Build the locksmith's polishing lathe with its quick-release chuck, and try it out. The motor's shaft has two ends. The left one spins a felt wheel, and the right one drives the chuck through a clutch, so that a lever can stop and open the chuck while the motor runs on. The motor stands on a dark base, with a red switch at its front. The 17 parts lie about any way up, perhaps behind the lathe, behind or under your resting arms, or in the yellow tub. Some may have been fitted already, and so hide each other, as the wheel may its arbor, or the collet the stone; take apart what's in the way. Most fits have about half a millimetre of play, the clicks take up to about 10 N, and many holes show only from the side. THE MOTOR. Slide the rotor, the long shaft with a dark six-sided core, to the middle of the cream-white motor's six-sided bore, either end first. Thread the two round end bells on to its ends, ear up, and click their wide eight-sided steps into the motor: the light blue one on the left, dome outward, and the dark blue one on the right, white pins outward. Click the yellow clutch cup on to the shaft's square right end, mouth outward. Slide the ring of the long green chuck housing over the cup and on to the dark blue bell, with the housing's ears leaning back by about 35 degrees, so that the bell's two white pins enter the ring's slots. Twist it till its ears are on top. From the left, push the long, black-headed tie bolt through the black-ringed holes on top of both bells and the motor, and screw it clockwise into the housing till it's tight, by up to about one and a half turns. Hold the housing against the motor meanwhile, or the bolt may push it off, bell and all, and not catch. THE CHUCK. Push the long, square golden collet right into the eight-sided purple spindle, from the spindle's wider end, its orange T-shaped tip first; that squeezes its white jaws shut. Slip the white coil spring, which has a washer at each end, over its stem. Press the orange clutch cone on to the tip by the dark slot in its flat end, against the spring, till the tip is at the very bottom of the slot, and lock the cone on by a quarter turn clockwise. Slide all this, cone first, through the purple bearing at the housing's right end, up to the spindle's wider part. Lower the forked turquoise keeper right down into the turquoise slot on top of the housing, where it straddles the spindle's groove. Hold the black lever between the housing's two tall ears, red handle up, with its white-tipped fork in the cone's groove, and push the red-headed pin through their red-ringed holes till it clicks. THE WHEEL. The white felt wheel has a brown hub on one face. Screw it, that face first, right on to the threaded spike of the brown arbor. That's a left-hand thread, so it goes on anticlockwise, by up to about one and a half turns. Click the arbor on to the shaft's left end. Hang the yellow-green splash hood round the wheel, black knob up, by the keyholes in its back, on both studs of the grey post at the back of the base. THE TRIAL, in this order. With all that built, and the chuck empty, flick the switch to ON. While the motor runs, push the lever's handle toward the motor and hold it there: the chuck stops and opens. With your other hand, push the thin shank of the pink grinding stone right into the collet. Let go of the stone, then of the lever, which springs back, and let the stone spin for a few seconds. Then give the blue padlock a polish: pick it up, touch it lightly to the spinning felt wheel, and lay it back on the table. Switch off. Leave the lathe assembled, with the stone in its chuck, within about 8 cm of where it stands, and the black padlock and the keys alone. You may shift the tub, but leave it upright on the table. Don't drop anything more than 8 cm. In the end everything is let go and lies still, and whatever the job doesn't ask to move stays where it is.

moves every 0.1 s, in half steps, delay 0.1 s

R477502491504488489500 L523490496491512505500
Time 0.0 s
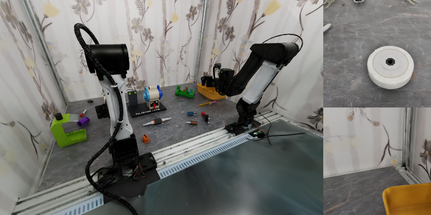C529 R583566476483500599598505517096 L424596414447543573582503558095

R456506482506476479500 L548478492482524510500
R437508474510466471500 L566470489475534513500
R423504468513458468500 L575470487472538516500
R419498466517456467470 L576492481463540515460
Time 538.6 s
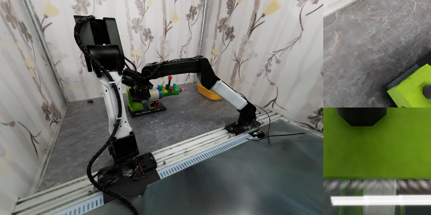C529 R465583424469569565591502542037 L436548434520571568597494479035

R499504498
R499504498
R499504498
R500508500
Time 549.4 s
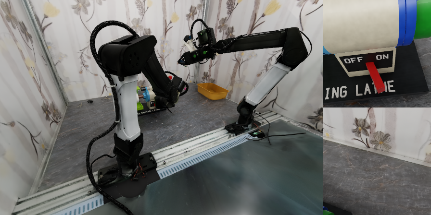C529 R530537457433537565569497573037 L498593423469552580594505533035

R497564487509472489490 L495532519526482499500
R490560482508470491490 L497506513521488501500
R489564478506468492490 L492484506518490500500
R495582473507468489490 L490484503514490501500
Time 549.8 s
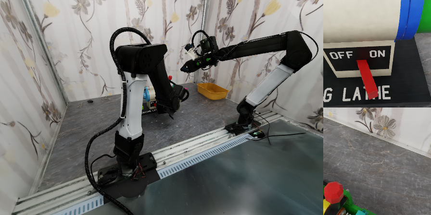C529 R534548455431541560561489578037 L499598426467546582593500537035

R492568478504472492490 L487492497508490504500
R490566472502470493490 L485496494505492506500
R490566469501468494490 L486500493502492506500
R494584461499466493490 L491504495501494504500
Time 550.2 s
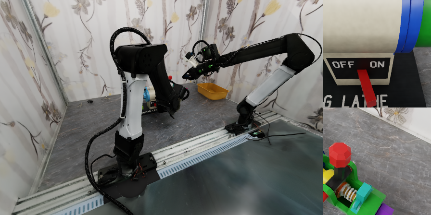C529 R536558451429546553553485584037 L498596426465543583592500539035

R492568468498472494490 L495504497
R489566462496470495490 L497504497
R491566458496468495490 L499504498
R496584449492466494490
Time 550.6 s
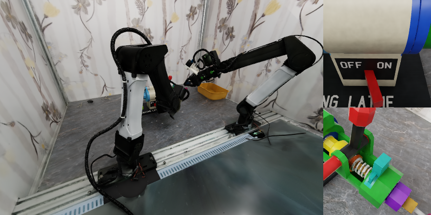C529 R538568447427551545543483589037 L498596426463542583591500541035

R495570457492470494490
R492568452489470496490
R492568447486468496490
R497588434481466493490
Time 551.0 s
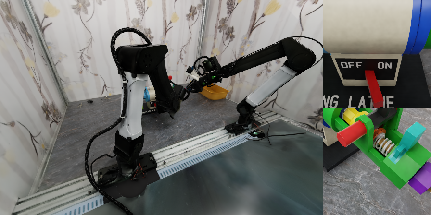C529 R539577441426556536534484593037 L498596426463542583591500541035

R497576443482470494490
R496576439478470492490
R496578430475468492490
R501590421470468489490
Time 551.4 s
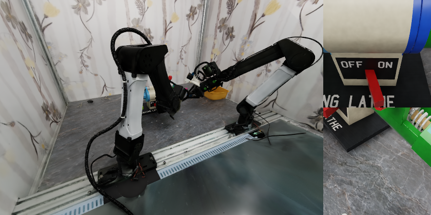C529 R540585436426561526525489596037 L497596425462542582591501541035

R503596422470470489490
R502592428472472492490
R500580438476476494490
R496564446480478498490
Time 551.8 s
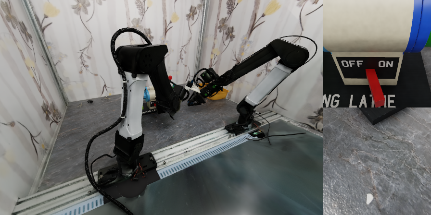C529 R542596429429569514517497598037 L497596425462543582591501541035

R493550454483480501490
R493544457484480503490
R494542458486482502490
R497538459486482502490
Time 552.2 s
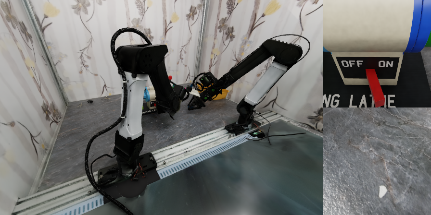C529 R542600427429570511514499599037 L497596425462543582591501541035

R496538461487484503490
R496538461487486503490
R498540463487486503490
R498540463487486503490
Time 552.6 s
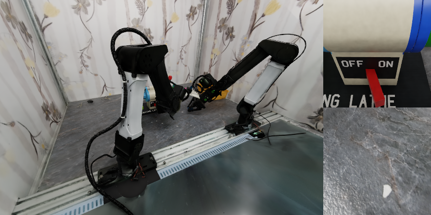C529 R541603426429570509513500599037 L497596425462543582591501541035

R497534466487488503490
R497528466487488503490
R497524466487488503490
R499524464486488502490
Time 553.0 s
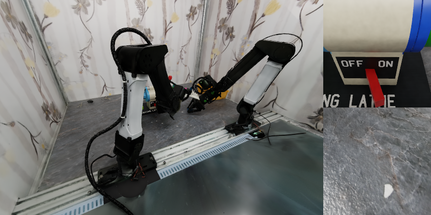C529 R541604427429569510513499599037 L497596425463543582591501541035

R500526463486488502490
R500526463486488502490
R502522467487488500490
R499510477491492502490
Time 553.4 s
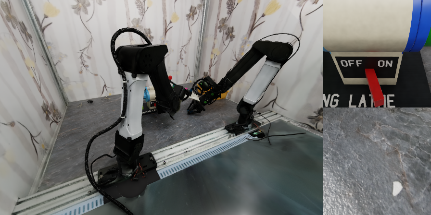C529 R542607424429570504510504599037 L497596425463543582591501541035

R495500488497494503490
R499500493
R500502497
R502504499
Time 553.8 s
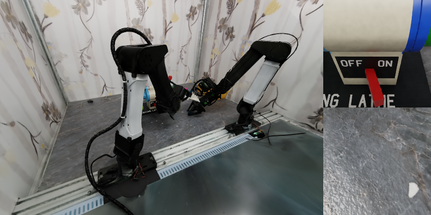C529 R541607422428569501507505600037 L497596425463543582591501541035

R503504500
hold
hold
hold
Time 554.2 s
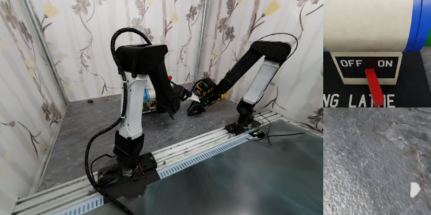C529 R541607422428569501507505600037 L497596425463543582591501541035

hold
hold
hold
hold
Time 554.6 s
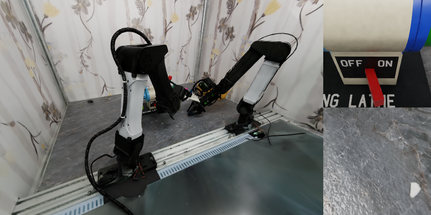C529 R541607422428569501507505600037 L497596425463543582591501541035

hold
hold
hold
hold
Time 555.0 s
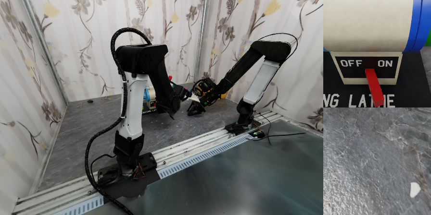C529 R541607422428569501507505600037 L497596425463543582591501541035

hold
hold
hold
hold
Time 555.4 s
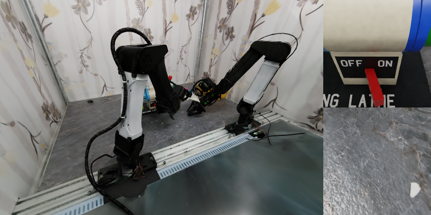C529 R541607422428569501507505600037 L497596425463543582591501541035

hold
hold
hold
hold
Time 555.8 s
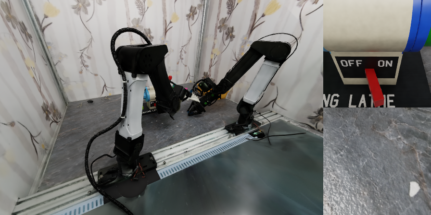C529 R541607422428569501507505600037 L497596425463543582591501541035

hold
hold
hold
hold
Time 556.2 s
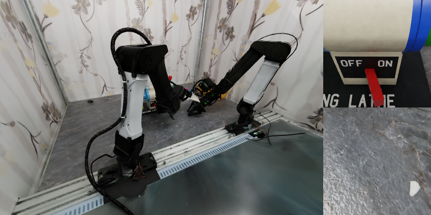C529 R541607422428570501507505600037 L497596425463543582591501541035

hold
hold
hold
hold
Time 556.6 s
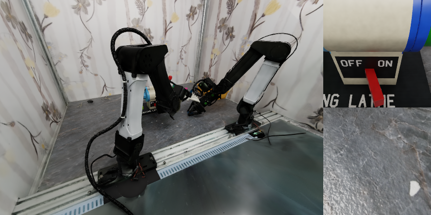C529 R541607422428570501507505600037 L497596425463543582591501541035

hold
hold
hold
hold
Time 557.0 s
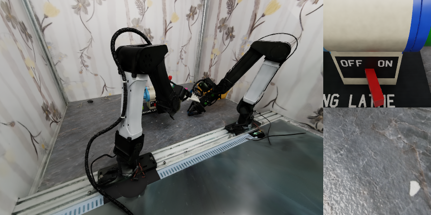C529 R541607422428570501507505600037 L497596425463543582591501541035

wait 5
L500500500500500500490
R500502500 L500500500500500500490
R500502500500500500517 L500500500500500500494
R500502500500500500517
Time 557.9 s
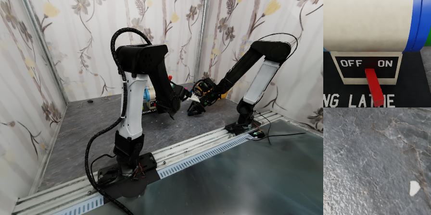C529 R541607422428570501507505600038 L497596425463543582591501541026

R500502500500500500516
hold
hold
hold
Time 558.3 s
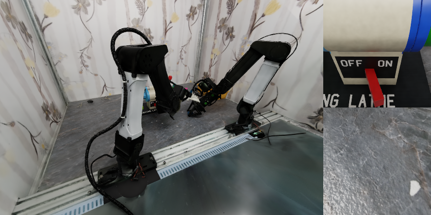C529 R541607422428570501507505600053 L497596425463543582591501541026

R520478499
R540456498
R541456497
R539452488
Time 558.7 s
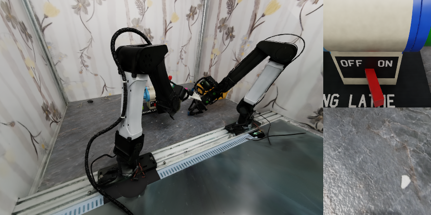C529 R544603424427568505509503600053 L497596425463543582591501541026

R537462479491494495500
R534454482490494498500
R518456487494494499500
R515462487494492499500
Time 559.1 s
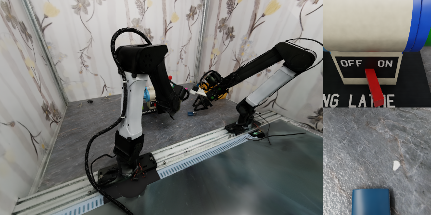C529 R550596423428569505510503599053 L497596425463543582591501541026

R514468486493492498500
R515464490496494501500
R511460491497494503500
R508464491497496503500
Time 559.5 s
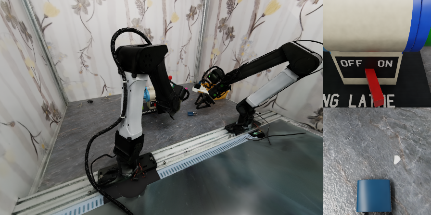C529 R553593423429570503509504600053 L497596425463543582591501541026

R505466491497496503500
R506466492497496503500
R506464495498496504500
R503468495498496504500
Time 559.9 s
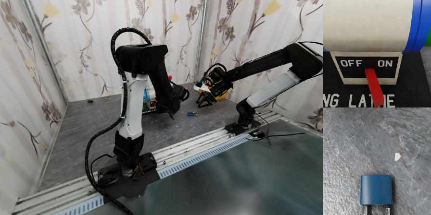C529 R554591422429571503509504600053 L497596425463543582591501541026

R499474493498496504500
R498478494497496505500
R496478495498496504500
R495476497499496506500
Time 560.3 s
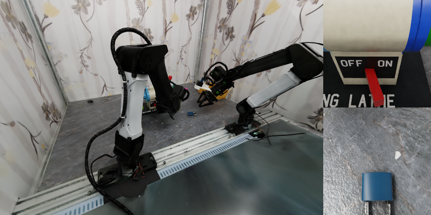C529 R555591422429571502508505600053 L497596425463543582591501541026

R495476497499496506500
R495480497499496506500
R497488497
R500496497
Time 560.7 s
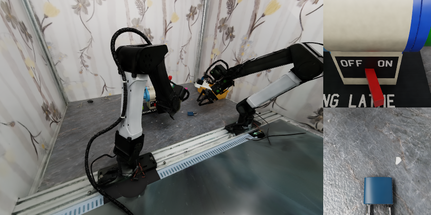C529 R554588421428569501506505600053 L497596425463543582591501541026

hold
hold
hold
hold
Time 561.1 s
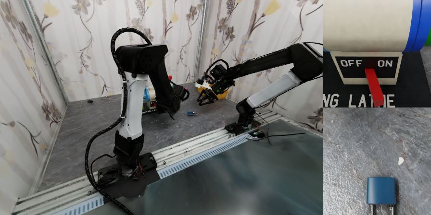C529 R554588421428569500506506600053 L497596425463543582591501541026

hold
hold
hold
hold
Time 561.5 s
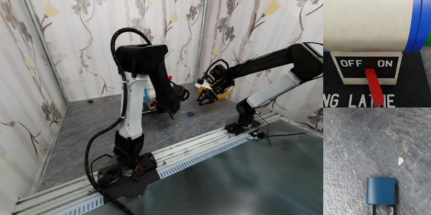C529 R554588421428569500506506600053 L497596425463543582591501541026

hold
hold
hold
hold
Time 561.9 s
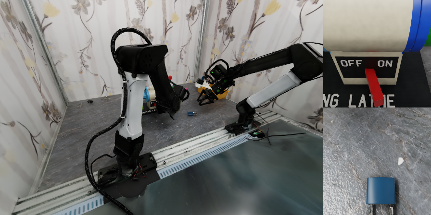C529 R554588421428569500506506600053 L497596425463543582591501541026

L491508518
L483516535
L480520551
L476516559
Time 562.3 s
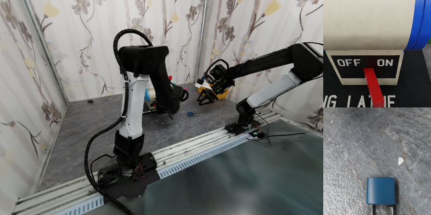C529 R554588421428569500506506600053 L496599427462544582591502541026

L479502541506504498500
L483494520507504496500
L480490504507504496500
L475494492504504499500
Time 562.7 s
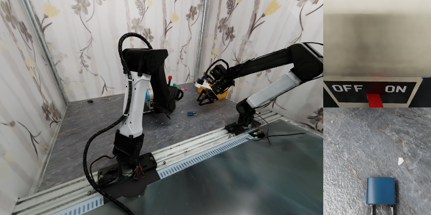C529 R554588421428569500506506600053 L492602433462544582591501541026

L471490490
L465486490
L474480493
L482478497507500499500
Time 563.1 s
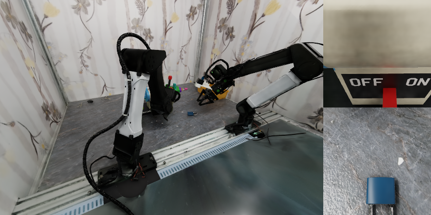C529 R554588421428569500506506600053 L489603431464545582592502540026

L495478504507498499500
L505478506507498499500
L516466482506498498500
L524454457506498498500
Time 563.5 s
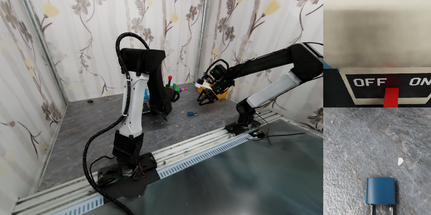C529 R554588421428569500506506600053 L490603431464545582592502539026

L520454452506496498500
L501444439506494501500
L484446430501490502500
L473438418500490503500
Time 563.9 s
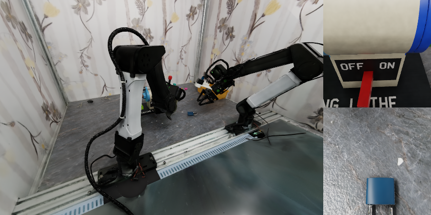C529 R554588421428569500506506600053 L495595423467543584593499537026

L475428417500490503500
L473454437499490506500
L468486459496490508500
L470512476493490511500
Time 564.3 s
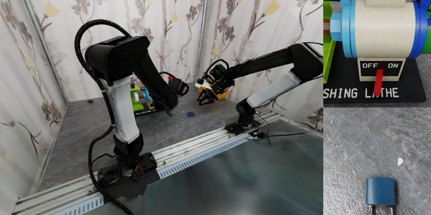C529 R554588421428569500506506600053 L495584415468542585593496537026

L475514482494492508500
L478508487497494505500
L481504490499494506500
L485502492501496504500
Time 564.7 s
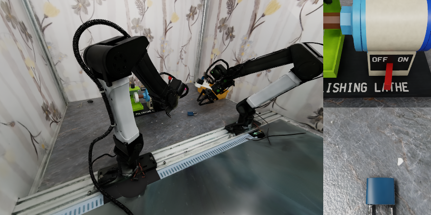C529 R554588421428569500506506600053 L494586414466543583592499538026

L491496495
L494494499
L497492500
L500494500
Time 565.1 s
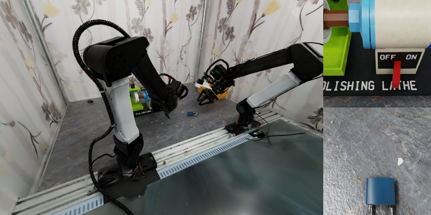C529 R554588421428569500506506600053 L492587413464543583592501540026

hold
hold
hold
L504520523
L506538547
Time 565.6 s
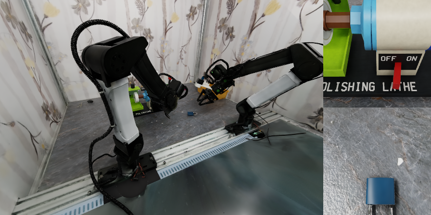C529 R554588421428569500506506600053 L492586413464542583592500540026

L506542547500500500500
L513546557
L525534568505504493500
L528528565505506493500
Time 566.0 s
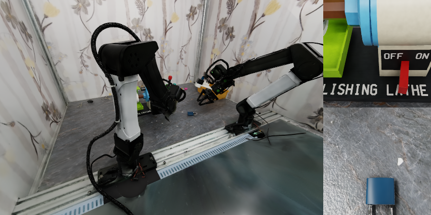C529 R554588421428569500506506600053 L490595419459542581590504543026

L517522561504506492500
L509514558504508492500
L508508548504508492500
L509512545503508495500
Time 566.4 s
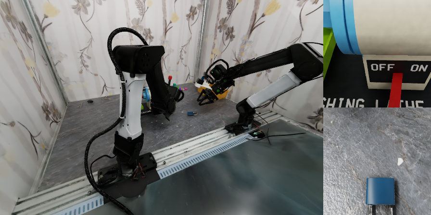C529 R554588421428569500506506600053 L489598426459542581590503544026

L512512542502510496500
L510514544502508496500
L506514542501508494500
L494514534
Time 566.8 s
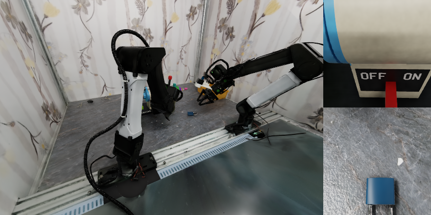C529 R554588421428569500506506600053 L491598428462541583591501541026

L478514524
L467514514
L461514509497494503500
L457514507497494503500
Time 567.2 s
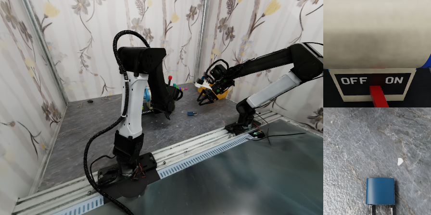C529 R554588421428569500506506600053 L494598430467541585593499537026

L453516506497492503500
L454516507495492504500
L453516506495490504500
L454514504494490505500
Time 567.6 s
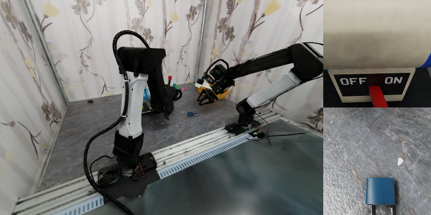C529 R554588421428569500506506600053 L494598430469540586593497535026

L454514504494488505500
L454514504494488505500
L454514504494488505500
L453514506494488505500
